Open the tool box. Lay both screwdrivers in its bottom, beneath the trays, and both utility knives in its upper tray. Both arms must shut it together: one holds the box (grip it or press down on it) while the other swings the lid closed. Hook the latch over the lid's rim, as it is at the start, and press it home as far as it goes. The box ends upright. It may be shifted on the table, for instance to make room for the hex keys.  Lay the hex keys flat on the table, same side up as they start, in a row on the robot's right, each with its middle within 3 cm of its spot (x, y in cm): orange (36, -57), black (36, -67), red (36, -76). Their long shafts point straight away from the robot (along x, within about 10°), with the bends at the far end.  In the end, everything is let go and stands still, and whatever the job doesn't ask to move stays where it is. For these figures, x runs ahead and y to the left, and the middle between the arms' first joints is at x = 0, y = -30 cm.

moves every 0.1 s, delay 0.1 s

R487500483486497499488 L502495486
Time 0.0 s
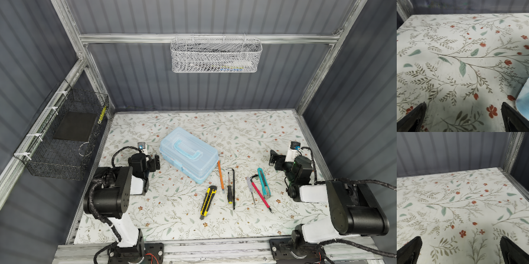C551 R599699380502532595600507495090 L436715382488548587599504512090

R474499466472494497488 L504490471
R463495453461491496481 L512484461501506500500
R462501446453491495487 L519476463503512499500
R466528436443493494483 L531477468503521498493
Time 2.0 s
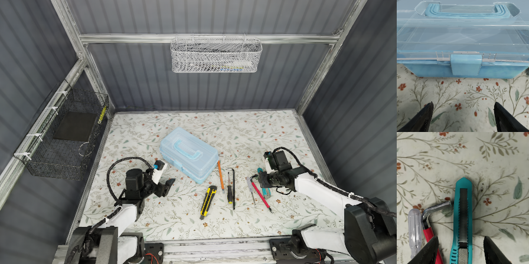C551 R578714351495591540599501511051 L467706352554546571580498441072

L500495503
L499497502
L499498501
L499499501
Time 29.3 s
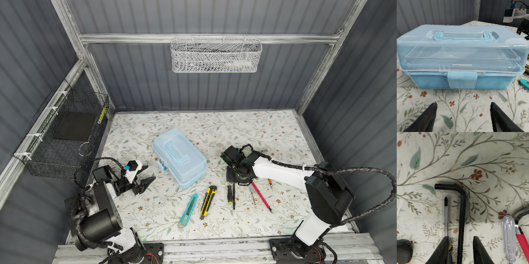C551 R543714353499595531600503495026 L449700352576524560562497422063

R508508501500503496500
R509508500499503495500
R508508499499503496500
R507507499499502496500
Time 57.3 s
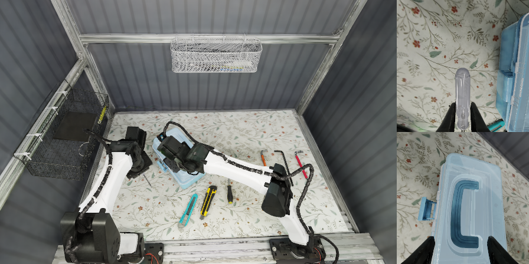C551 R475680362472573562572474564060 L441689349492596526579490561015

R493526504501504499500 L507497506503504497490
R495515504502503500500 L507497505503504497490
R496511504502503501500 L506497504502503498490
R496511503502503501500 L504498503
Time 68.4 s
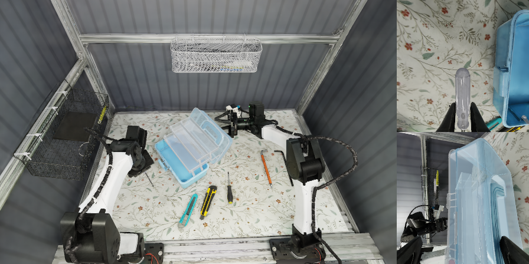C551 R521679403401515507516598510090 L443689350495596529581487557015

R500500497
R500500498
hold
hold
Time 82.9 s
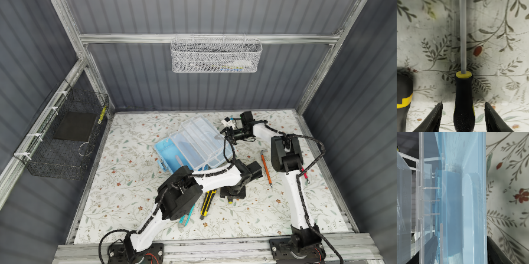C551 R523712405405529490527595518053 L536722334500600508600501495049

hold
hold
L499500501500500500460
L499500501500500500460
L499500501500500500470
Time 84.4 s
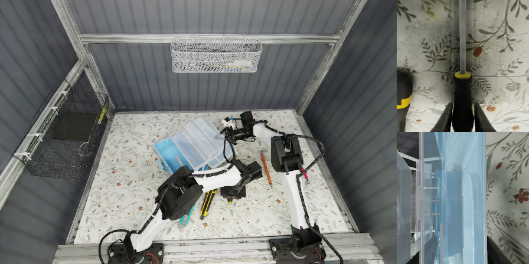C551 R523712405405529490527595517053 L536722334499600508600501496024

L501404482501500486490
L501396481501499484490
L501397481500499484490
L479411484500494486490
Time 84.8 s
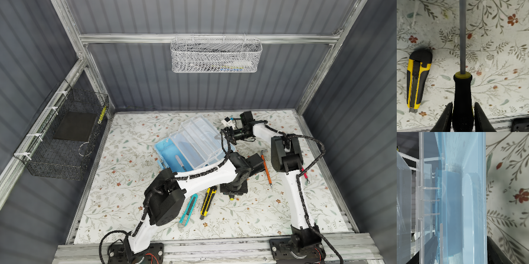C551 R523712405405529490527595517053 L535699331509599510600491496024

L457423487501490488490
L433442493501485491490
L421456501502481493490
L419471515502478495490
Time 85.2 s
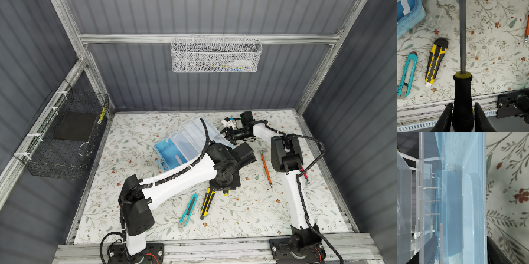C551 R523712405405529490527595517053 L523679328517597514598482505024

L424479523502478496490
L435487536501479496490
L442492545500481497490
L450496551499484497490
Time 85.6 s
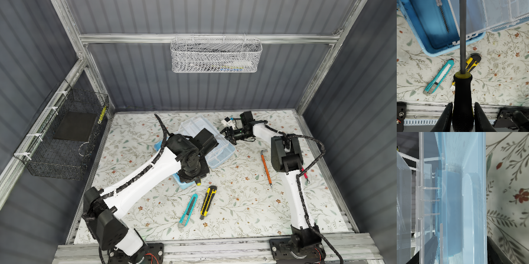C551 R523712405405529490527595517053 L496675337514597519593481532024

L456499553498486497490
L462503554498488496490
L467503556499489496490
L479512545502493495490
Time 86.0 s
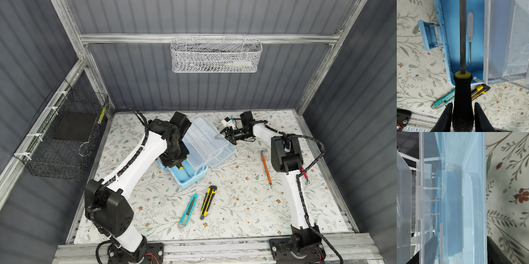C551 R523712405405529490527595517053 L478680354507598516584485553024

L491520536504496495490
L503528523505500495490
L509534516504502495490
L512536515505502495490
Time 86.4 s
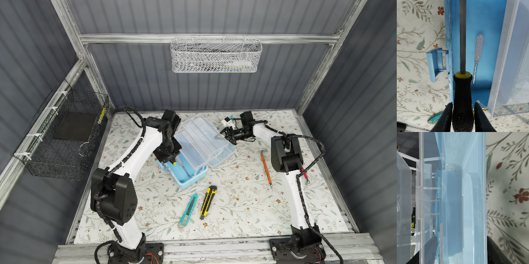C551 R523712405405529490527595517053 L471689361506599514580486559024

L513535516506502495490
L513533517507502495490
L513531518507501495490
L514526518507501495490
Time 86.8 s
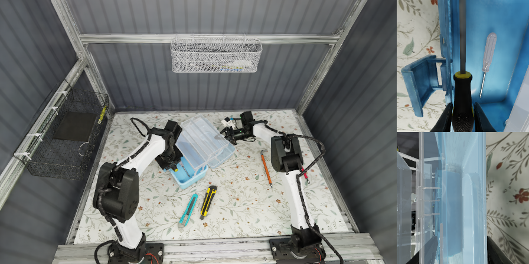C551 R523712405405529490527595517053 L471704361506599513580487559024

L514524517506501495490
L514533517506501495490
L515541518505501496490
L515541518504501496490
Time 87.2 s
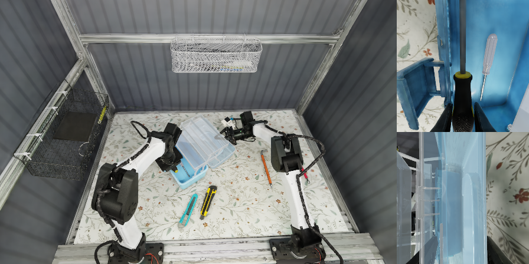C551 R523712405405529490527595517053 L471705362507598516579484559024

L515538518503502496490
L514538515501502497490
L508515507
R504499503 L501495504
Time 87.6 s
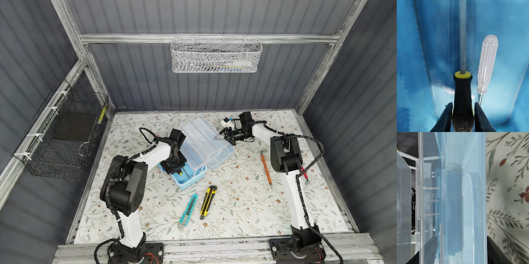C551 R522712404405529489527595517053 L476717365510598516580482557024

R504499504 L500493505503500499490
R504499504 L500493504
R504499504 L500493504
R503499503 L500494503
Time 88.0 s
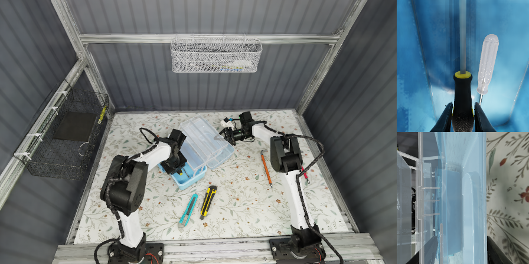C551 R522712404405529489527595517053 L476717365510598517580482557024

R502499503 L500494502
R501499502 L500495501
R501499502 L500497501
hold
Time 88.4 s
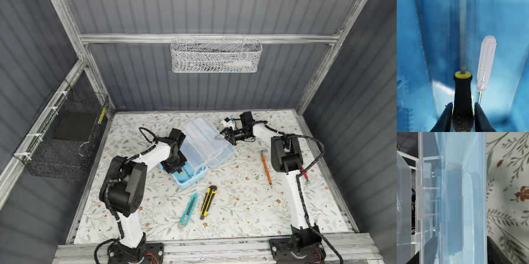C551 R523712405405529490527595517053 L476716366511598519580480557024

hold
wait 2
L500500500499500500514
L500500500499500500511
L499500500499500500509
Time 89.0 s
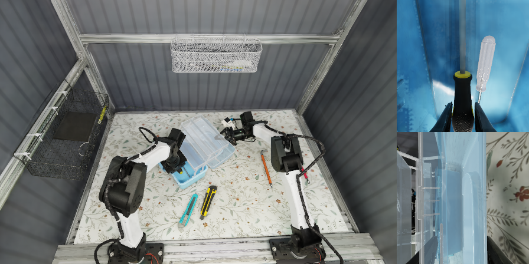C551 R523712405405529490527595517053 L477716366512597519580479557029

L497502496
L497502496
L497502496
L496480496
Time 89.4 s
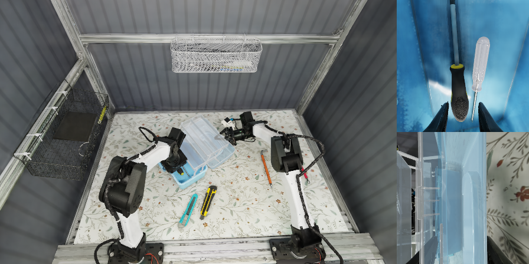C551 R523712405405529490527595517053 L477715367512597520580478556034

L495457496
L495438496
L498427497
L509427487505508500500
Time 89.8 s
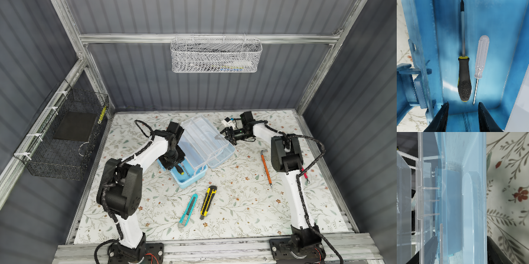C551 R524712405405529490527595517053 L474704366510598517580482558034

R498500499 L517433475505514502500
R498500499 L532454459508525506509
R497500499 L547470451511534508509
R498500499 L554486448514539509510
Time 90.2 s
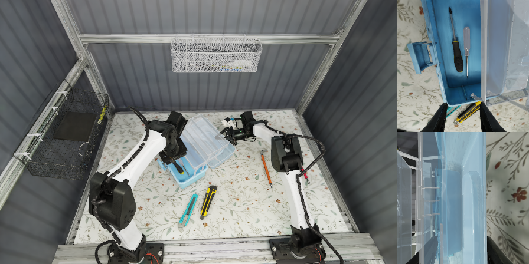C551 R524712405405529490527595517053 L480684358510597522588482543040

R498500499 L553497450515540510506
R498500499 L553502455516539510509
R498500499 L555502460518539508506
R498500499 L554513466518536505507
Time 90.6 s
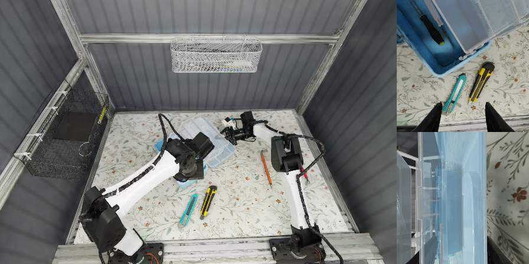C551 R524712405405529490527595517053 L496683338508596527600492498052

L551525470518533503500
L537541486514521500500
L527550500511510496500
L521550511508503492500
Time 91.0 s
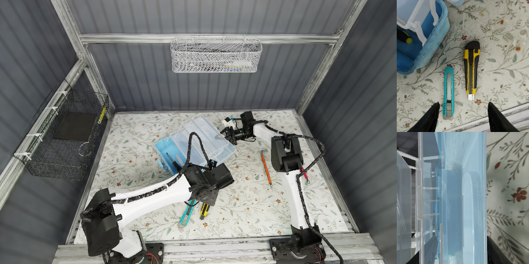C551 R524712405405529490527595517053 L506694325508594532593504464057

L522547513507501491500
L525543513507501490500
L524543511506500491500
L522529510505500491500
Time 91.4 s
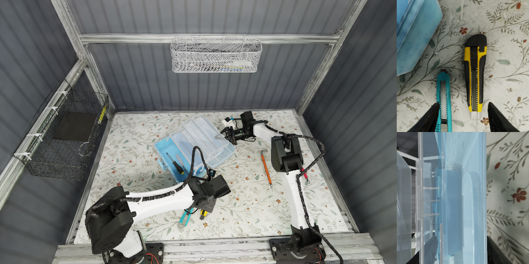C551 R524712405405529491527595517053 L505710325508594534593506463057

L522514509505500491500
L521502509505500491500
L518501507504500492500
L514502505503500494500
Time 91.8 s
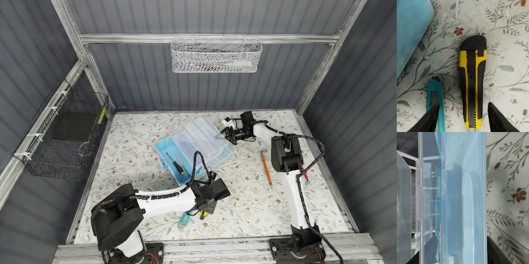C551 R524712405405529491527595517053 L508714327511593536593504463057

L513502504503500495500
L511503503502500496500
L508503502502500497500
L505501502
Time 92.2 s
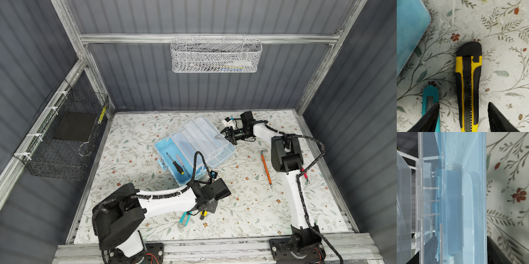C551 R524712405405529491527595517053 L510715328513592538593502463057

L503500501
L502499500
hold
hold
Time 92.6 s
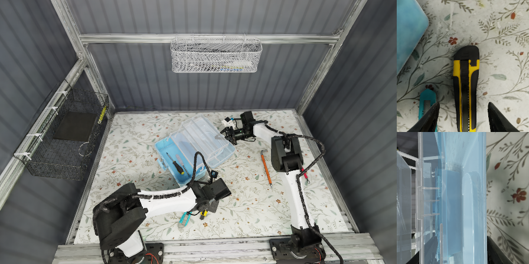C551 R524712405405529491527595517053 L511715328515591539593501463057

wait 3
L500506499
L500511499
L501514499
L502510500
L504506501
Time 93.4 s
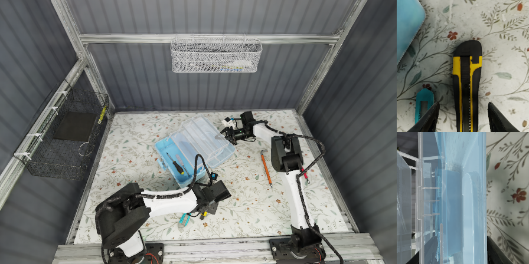C551 R524712405405529491527595517053 L510718328514591538593502463057

L504505502
L504507501
L503509501
L503509501
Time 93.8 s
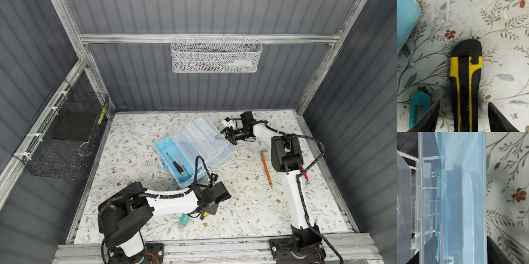C551 R524712405405529491527595517053 L511720328514591539593501463057

L503506501
L503503501
L502501501
L502500501
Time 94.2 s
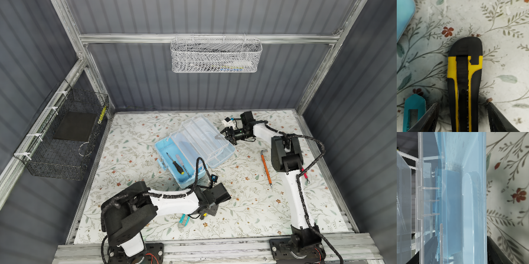C551 R524712405405529491527595517053 L511722328514591539593501463057

hold
hold
L501500501500500499460
L501500501500500500460
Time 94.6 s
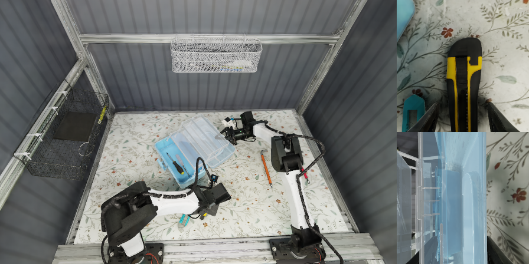C551 R524712405405529491527595517053 L511722328515591539593501463048

L500500500500500500462
L500500500500500500467
L500500500500500500467
L500500500500500500467
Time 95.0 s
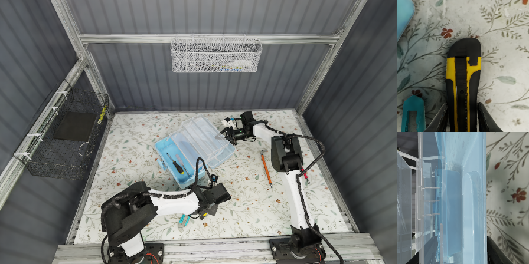C551 R524712405405529491527595517053 L511722328515591539593501463033

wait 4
L500476500
L500452500
L500429500
L502413501
L499410501
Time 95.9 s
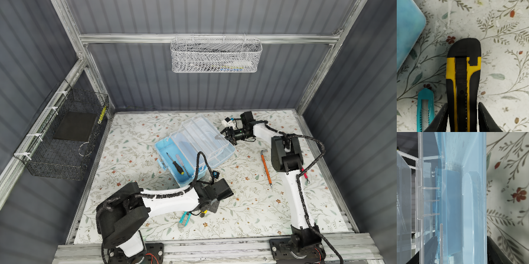C551 R524712405405529490527595517053 L512711328514591539593501463033

L492416500499499500490
L490428517498491498490
L489435535499484494490
L491455560499474488490
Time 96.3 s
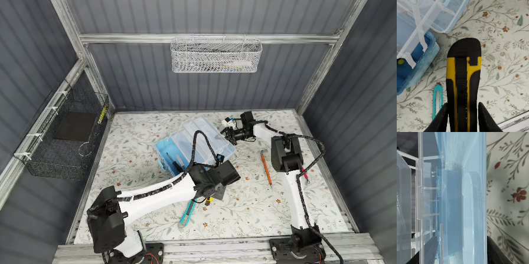C551 R524712405405529490527595517053 L515685333518589542594497467033

L495476575499469484490
L501490581499466481490
L508490585502465477490
L515481590506465472490
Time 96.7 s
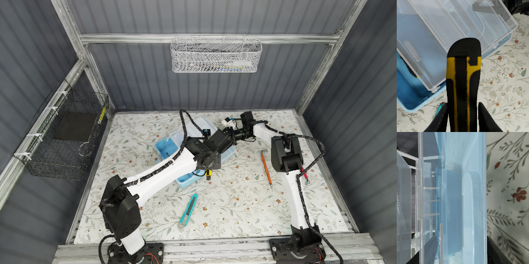C551 R524712405405529490527595517053 L511681357511588547599487501033

L517475593508464470490
L516476589508466471490
L514480583507468474490
L511492560504475481490
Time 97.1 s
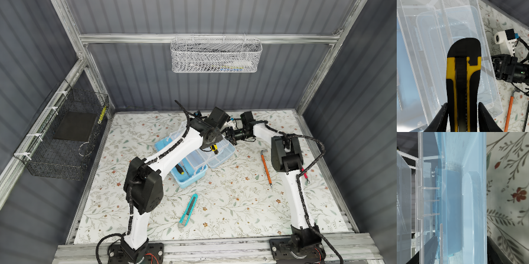C551 R524712405405529490527595517053 L513680386510582556587465535033

L507501541501482487490
L501509518498489493490
L499511508497494497490
L497503504498497498490
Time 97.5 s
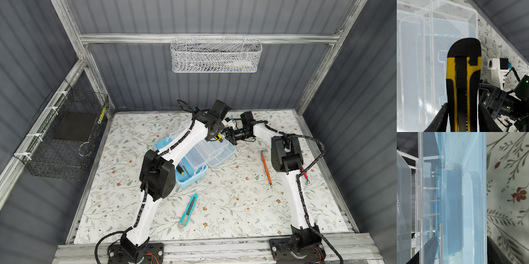C551 R524712405405529490527595517053 L516685399508581557575457550033

L498496504
L498491504
L498490504
L498490504
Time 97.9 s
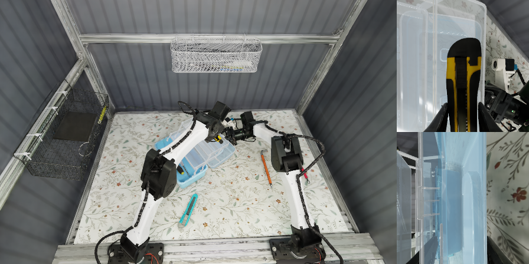C551 R524712405405529490527595517053 L516687399507582556574458552033

L498490504
L498491503
L500494502
L502496500
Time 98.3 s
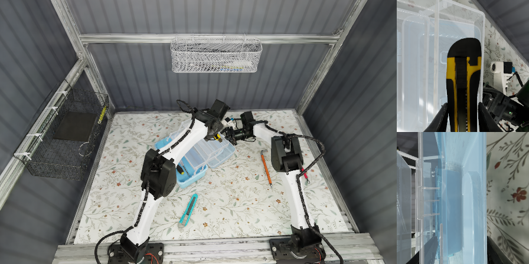C551 R524712405405529490527595517053 L515686400507582556573457553033

L503496500
L502497500
L502498500
L501500499
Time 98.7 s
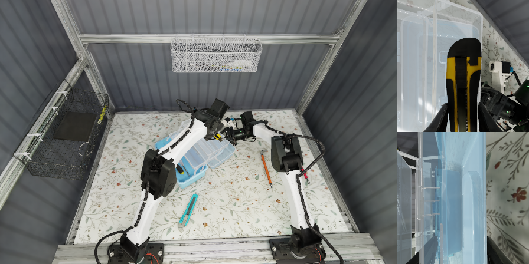C551 R524712405405529490527595517053 L515685400508582557573456553033

hold
L501500500501500500514
L501500500501500500511
L500500500501500500509
hold
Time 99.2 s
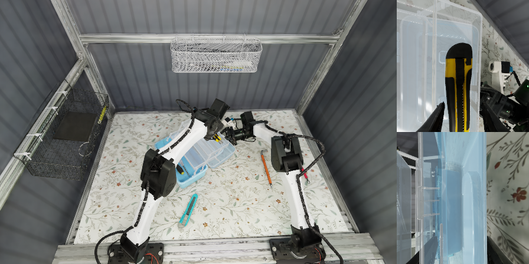C551 R524712405405529490527595517053 L515685400509582557573456553044

hold
L498501499
L498483495502500500500
L497465491504500499500
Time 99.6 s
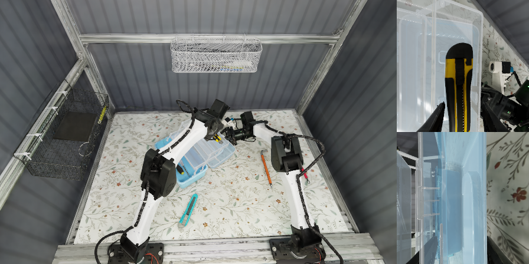C551 R524712405405529490527595517053 L515686400509582557573456553043

L493452479504503500500
L489440467505507501500
L483451447504516506500
L477474431500524512500
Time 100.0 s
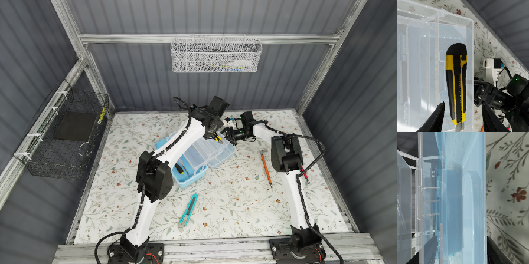C551 R524712405405529490527595517053 L514675395511580559574454548043

L475498423496529518500
L479506426496533518500
L481510426495534519505
L480509425495535519505
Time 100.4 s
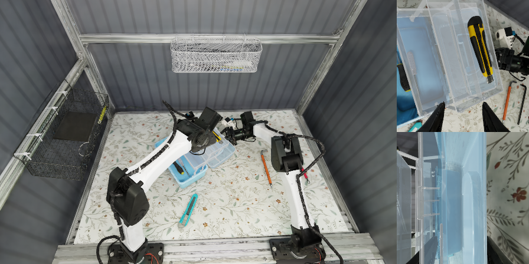C551 R524712405405529490527595517053 L505672371513584553591468527044

L479511425495534518500
L477517424495533518500
L476529428495529517500
L478537432496526515500
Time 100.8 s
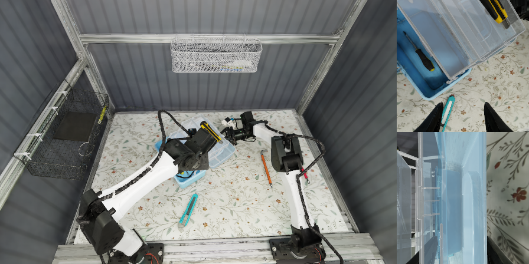C551 R524712405405529490527595517053 L499675347516587546599484496048

L480545440497520513500
L483549448499516510500
L487550459501512507500
L489549466503510504500
